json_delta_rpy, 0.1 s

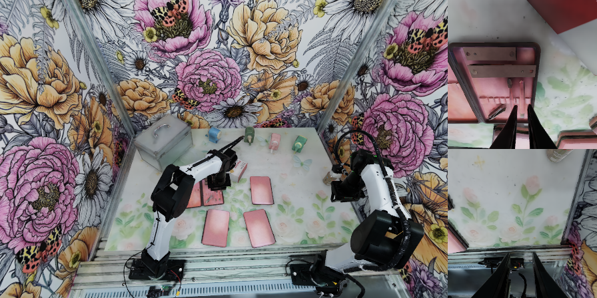R 242 -394 154, -1 0 -100, 0 -100 0, 33. L 332 86 34, 1 0 -100, 16 -99 0, 16. Camera -130 66 885, 64 0 -76, 3 -100 2

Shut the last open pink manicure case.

{"right": {"grip": 0.34}, "left": {"position": {"x": 1.9, "y": 4.0, "z": 12.5}, "rotation": {"roll": -6.0, "pitch": -2.7, "yaw": -1.4}, "grip": 0.27}}
